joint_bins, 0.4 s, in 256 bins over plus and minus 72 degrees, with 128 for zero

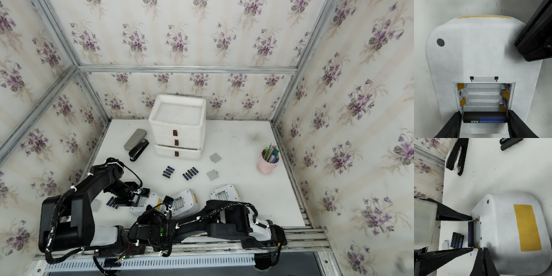R joints 87 128 80 -4 50 104, 138 197 65, 79 39 -47, -15 -63 -77, 0. L joints 6 81 40 -55 19 107, 184 264 44, -5 -33 -94, -99 17 -1, 46. Camera -145 -16 882, 64 -7 -77, -6 -100 3

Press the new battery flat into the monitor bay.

128 128 128 128 128 128 0 128 128 129 126 128 128 159
